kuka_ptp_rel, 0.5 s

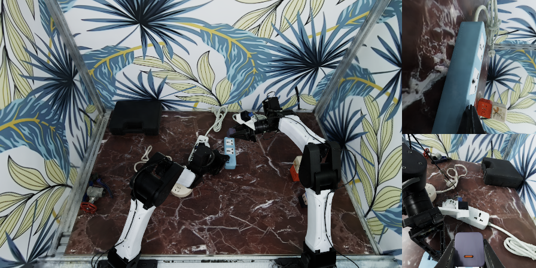R joints 8 131 111 -46 -65 -72, 477 -79 156, 4 92 -38, 99 2 14, 28. L joints -36 129 65 42 17 -81, 429 -63 38, 55 -76 -35, 21 -29 94, 0. Camera -112 78 890, 62 -3 -78, -1 -100 2

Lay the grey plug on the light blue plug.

R: PTP_REL {A1 0.05, A2 -0.35, A3 -0.18, A4 0.34, A5 -0.31, A6 0.09}
R: GRIP(0.0)
L: PTP_REL {A1 -0.03, A2 -0.25, A3 1.17, A4 2.18, A5 0.09, A6 0.08}
